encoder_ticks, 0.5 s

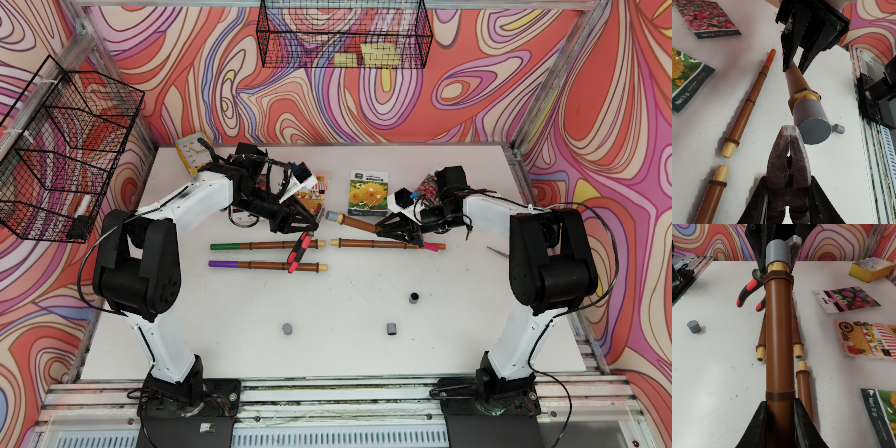R joints 9 106 64 -28 -67 -68, 336 -98 133, 1 93 -36, 100 0 2, 19. L joints -16 105 78 -45 56 39, 333 61 166, -6 -85 -52, -89 -19 42, 25. Camera -144 14 854, 57 -1 -82, -1 -100 1
2152,3253,2775,1733,1283,1270,19,1861,3238,2932,1541,2688,2492,25

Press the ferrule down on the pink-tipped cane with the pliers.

2152,3253,2775,1733,1283,1270,0,1856,3229,2929,1566,2738,2475,0
